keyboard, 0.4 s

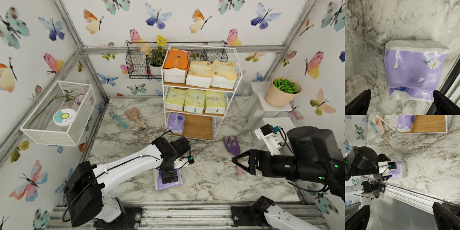R 234 464 177, -57 72 39, 81 57 13, 89. L -22 694 230, 2 100 8, 18 8 -98, 89. Camera 797, 0 78 63, 100 0 0

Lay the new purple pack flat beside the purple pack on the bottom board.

L> d3 r2 w2 i1 l1
